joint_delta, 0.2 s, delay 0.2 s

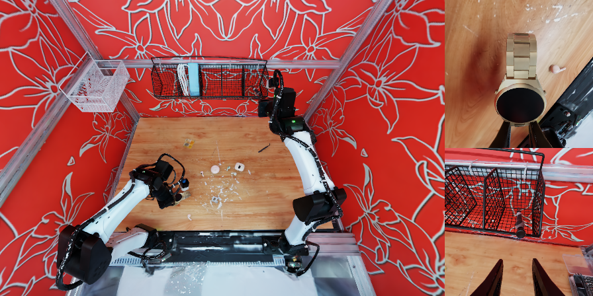R joints 14 109 115 -29 3 1, 546 -184 350, 90 16 -40, 18 -98 0, 35. L joints -15 74 48 -69 11 39, 157 224 77, -12 -17 -98, -81 -56 19, 23. Camera -3 -15 850, 51 1 -86, 4 -100 1

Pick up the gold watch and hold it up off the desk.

R500500500500500500501 L574595551464661482477
